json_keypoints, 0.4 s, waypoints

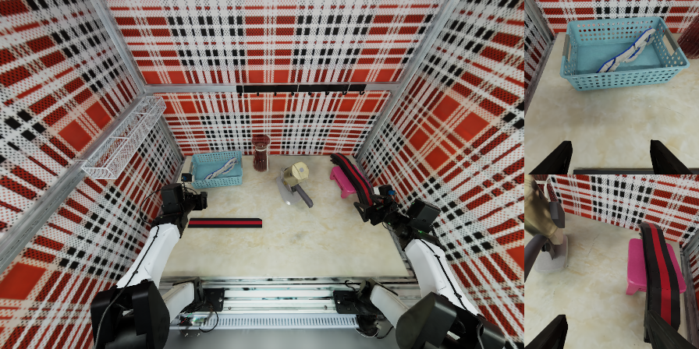R 319 -350 193, 85 34 -41, 39 -92 5, 72. L 362 350 167, 81 1 -59, 2 -100 1, 70. Camera -43 58 798, 64 1 -77, 1 -100 0
{"right": {"points": [217.5, -390.6, 241.8, 301.4, -308.1, 190.3, 337.2, -392.3, 195.1]}, "left": {"points": [264.8, 348.7, 237.1, 362.7, 304.8, 167.1, 361.3, 394.4, 166.3]}}

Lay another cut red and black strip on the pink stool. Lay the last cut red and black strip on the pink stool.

{"right": {"points": [211.4, -243.3, 279.5, 261.9, -150.0, 206.9, 316.9, -223.9, 208.7]}, "left": {"points": [264.7, 348.7, 237.0, 362.7, 304.5, 167.1, 361.2, 394.7, 166.3]}}
